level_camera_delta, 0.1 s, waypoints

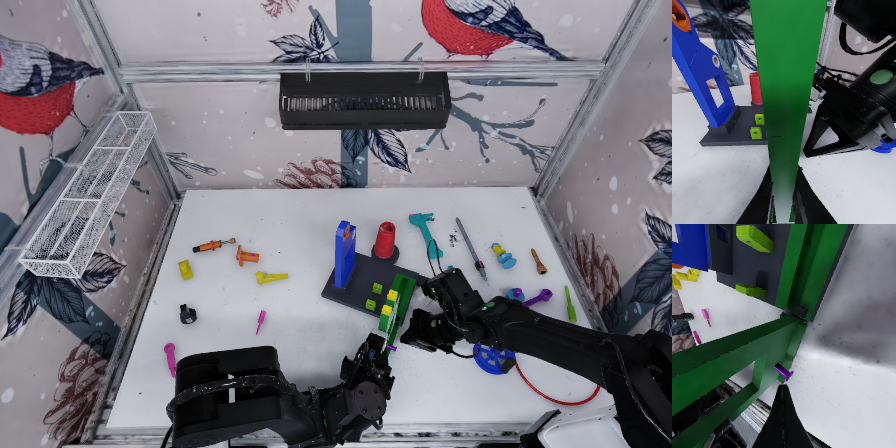R 148 805 356, -56 81 16, 81 58 -8, 0. L 88 770 328, 40 19 90, 91 0 -40, 16. Camera 876, 0 76 65, 100 0 0

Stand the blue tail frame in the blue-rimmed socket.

R500500500500499499500 L499499504500499500484
